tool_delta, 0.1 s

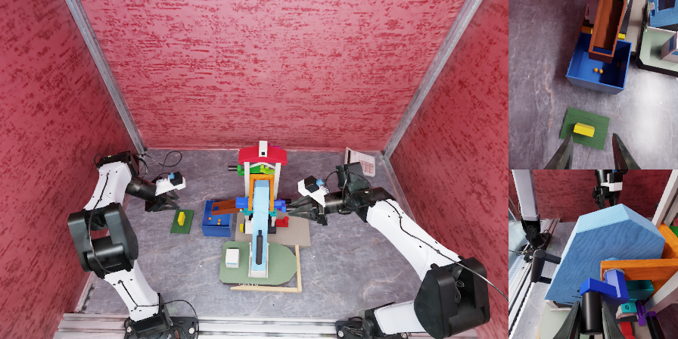R 116 646 395, -93 36 3, 5 3 100, 19. L -261 731 473, 60 79 12, 21 -1 -98, 38. Camera 898, 0 76 65, 100 -1 0

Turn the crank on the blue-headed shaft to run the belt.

R512513496499501499497 L500500500500500500499
